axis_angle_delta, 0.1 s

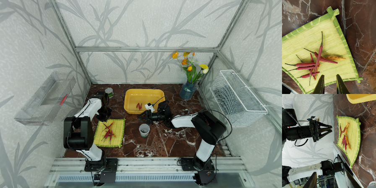R 256 64 150, 0 98 -20, -5 -20 -98, 43. L 274 306 99, 0 0 -100, 88 -47 0, 18. Camera -128 59 868, 64 -1 -76, 0 -100 0

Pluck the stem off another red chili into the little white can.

right position: -0.6 0.2 1.7; rotation: 0.95 -0.31 0.10 4.4; gripper: 4.4
left position: 0.3 2.4 -1.5; rotation: -0.23 0.01 -0.97 2.1; gripper: 1.8
